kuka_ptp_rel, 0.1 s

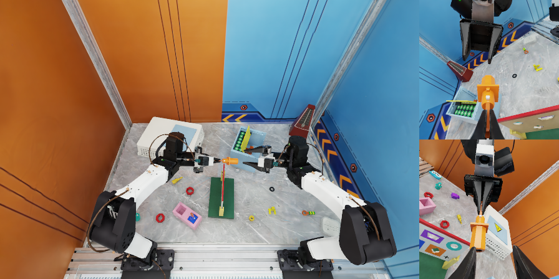R joints 11 81 49 18 -68 -57, 309 -81 273, 17 98 -9, 72 -6 69, 45. L joints -20 87 58 1 62 61, 307 35 251, 9 -97 -21, -81 6 -59, 5. Camera -127 61 900, 64 0 -77, 0 -100 0

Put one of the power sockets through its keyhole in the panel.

R: GRIP(46.4)
L: PTP_REL {A1 -0.07, A2 -0.01, A3 -0.23, A4 0.42, A5 -0.16, A6 -0.19}
L: GRIP(0.0)
